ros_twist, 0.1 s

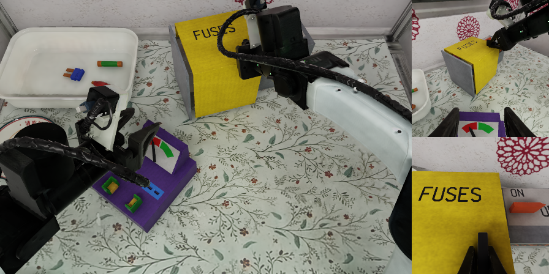R 516 -93 196, 79 23 -57, 29 -96 1, 13. L 299 113 251, 79 -55 -27, -58 -82 0, 49. Camera 15 5 708, 49 -1 -87, -1 -100 0

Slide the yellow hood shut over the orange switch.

right_twist: {linear: {x: -0.008, y: 0.024, z: 0.001}, angular: {x: 0.00, y: 0.00, z: 0.00}}
right_gripper: {position: 0.012}
left_twist: {linear: {x: 0.000, y: 0.000, z: 0.000}, angular: {x: 0.00, y: 0.00, z: 0.00}}
left_gripper: {position: 0.050}
